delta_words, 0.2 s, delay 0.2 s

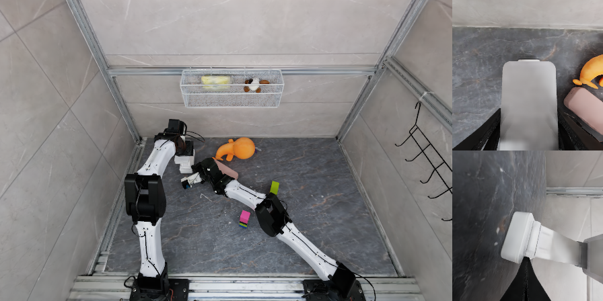R -170 869 631, -67 36 65, -26 -93 25, 0. L -209 766 650, -1 86 51, 100 0 3, 66. Camera 901, 0 76 65, 100 1 0

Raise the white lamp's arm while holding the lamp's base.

R right 6 down 28 near 7 tipnear 3 tipright 3 L right 1 up 18 near 44 tipaway 0 close 11
